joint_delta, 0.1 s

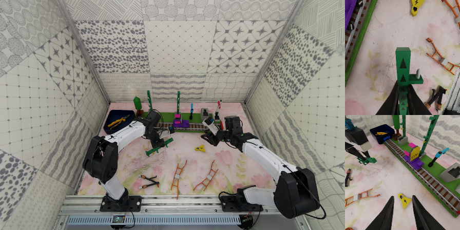R joints 14 73 48 -20 -30 -26, 313 -139 174, 46 64 -61, 79 -61 -4, 38. L joints -26 97 70 -51 18 41, 287 104 106, 4 -39 -92, -94 -33 10, 16. Camera -135 44 878, 64 0 -76, 0 -100 0

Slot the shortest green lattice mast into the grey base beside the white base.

R561460427676594662501 L502497535568581471484
